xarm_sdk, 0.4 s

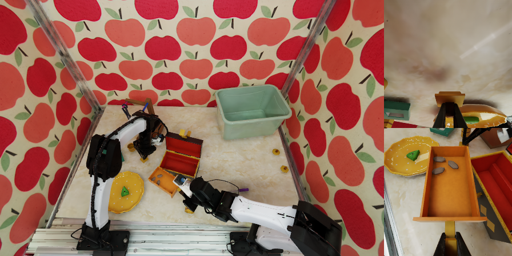R 171 -10 104, 40 66 -64, 85 -52 -1, 14. L 364 197 50, -23 20 -95, -66 -75 0, 10. Camera -87 -64 885, 61 2 -79, 1 -100 -1
right.set_servo_cartesian([171.4, -10.2, 103.7, -178.8, -50.5, 57.5])
right.set_gripper_position(126)
left.set_servo_cartesian([364.2, 197.2, 49.9, -179.9, 17.7, -41.6])
left.set_gripper_position(91)

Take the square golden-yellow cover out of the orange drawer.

right.set_gripper_position(0)
left.set_servo_cartesian([379.7, 206.5, 37.2, -179.1, 17.4, -45.1])
left.set_gripper_position(0)
